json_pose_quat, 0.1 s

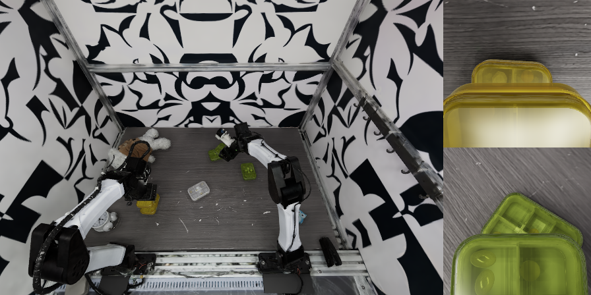R 490 -78 106, 39 50 -77, 80 -60 1, 71. L 249 274 96, 21 1 -98, 0 -100 -1, 71. Camera -117 -53 893, 62 -1 -78, -1 -100 0
{"right": {"position": [0.490, -0.078, 0.106], "rotation": [0.146, -0.841, -0.420, -0.308], "gripper": 0.071}, "left": {"position": [0.249, 0.274, 0.096], "rotation": [0.007, -0.994, 0.002, -0.105], "gripper": 0.071}}

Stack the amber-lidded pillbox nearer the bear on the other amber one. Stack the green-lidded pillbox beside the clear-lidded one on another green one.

{"right": {"position": [0.504, -0.081, 0.089], "rotation": [0.129, -0.866, -0.393, -0.281], "gripper": 0.066}, "left": {"position": [0.226, 0.280, 0.087], "rotation": [0.003, -0.996, 0.028, -0.079], "gripper": 0.067}}
